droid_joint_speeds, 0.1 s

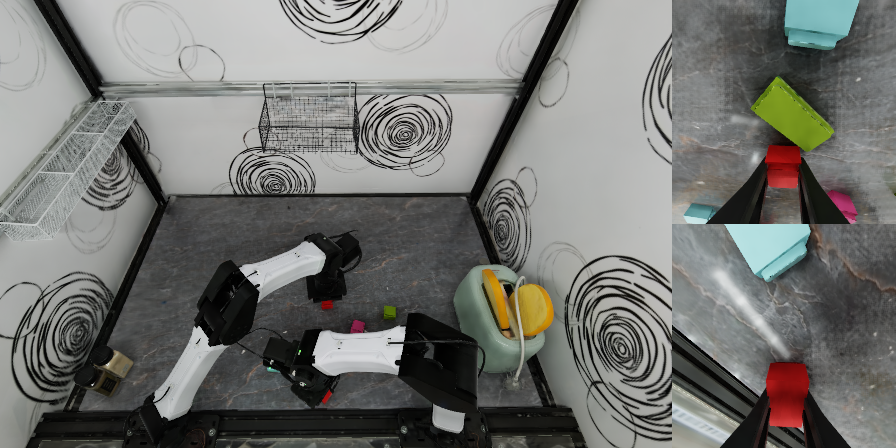R joints 73 103 61 -49 0 19, 87 -18 23, 0 0 -100, 80 -60 0, 31. L joints -47 138 116 -68 0 -55, 318 -38 23, 0 0 -100, 14 -99 -1, 31. Camera -119 -55 881, 64 -1 -77, -1 -100 1

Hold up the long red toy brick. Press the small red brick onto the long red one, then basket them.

[-0.16, -0.13, 0.26, -0.21, -0.19, -0.12, 1.00, 0.12, -0.16, 0.09, 0.04, 0.21, 0.18, 1.00]
